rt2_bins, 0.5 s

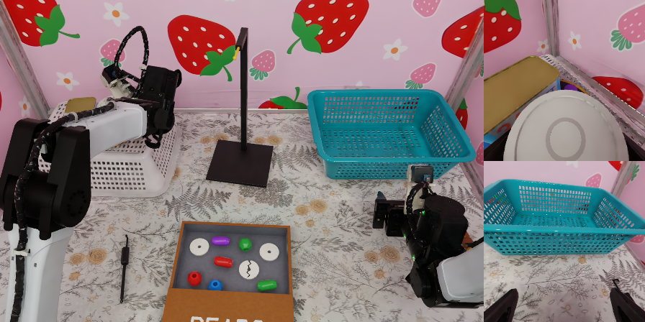R 366 -330 93, 94 -13 -31, -10 -99 11, 95. L 571 294 146, 59 70 -40, 76 -65 -1, 94. Camera -119 0 714, 69 1 -73, 1 -100 0

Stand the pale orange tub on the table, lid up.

0 128 128 128 128 128 128 0 128 128 128 128 128 128 0
